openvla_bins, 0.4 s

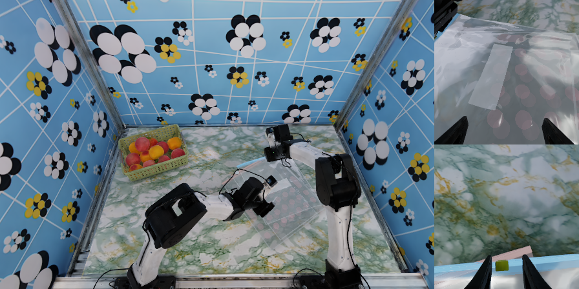R 252 48 1075, -11 16 98, 96 -22 15, 33. L 196 210 912, 67 4 74, 55 65 -53, 82. Camera 884, -1 -64 -77

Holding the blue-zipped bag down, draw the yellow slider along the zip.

128 128 128 128 124 126 90 126 138 137 129 129 128 229
